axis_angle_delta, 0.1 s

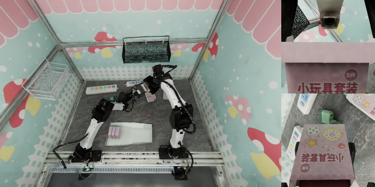R 431 -144 230, 41 45 -79, -61 -52 -60, 82. L 468 -120 181, 35 -86 36, -60 -51 -62, 65. Camera -152 -93 922, 60 0 -80, -3 -100 -2

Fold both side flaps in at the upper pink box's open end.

right position: 0.0 0.0 0.1; rotation: -0.23 0.97 -0.01 0.1; gripper: 6.8
left position: 0.0 0.0 0.0; gripper: 6.1
